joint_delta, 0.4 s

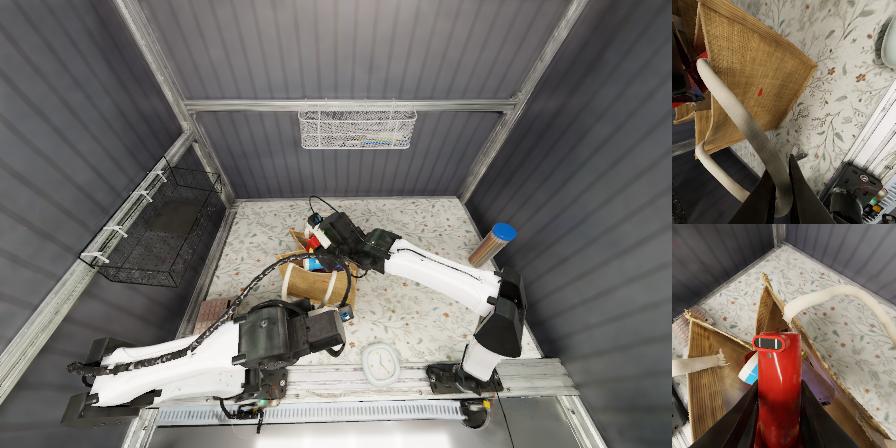R joints 54 106 96 -37 6 9, 310 99 224, 47 50 -73, 69 -72 -4, 35. L joints -78 63 63 -76 -32 4, 130 130 214, 56 -9 -82, -81 -25 -53, 10. Camera -51 61 796, 63 -1 -78, -2 -100 0

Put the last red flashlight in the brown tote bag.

R507494502506505497465 L500499500506494502490
